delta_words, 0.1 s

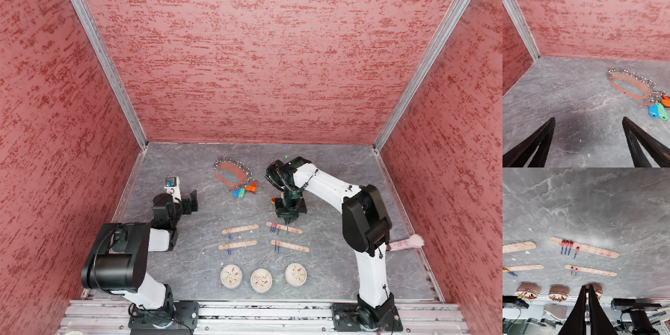R 140 798 408, 0 98 -20, 100 1 3, 4. L -249 783 513, 3 37 93, 100 -7 0, 92. Camera 882, 1 77 63, 100 -1 0

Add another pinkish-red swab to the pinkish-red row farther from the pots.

R left 1 down 7 away 14 tipnear 3 cw 14 close 4 L right 0 tipaway 0 open 1
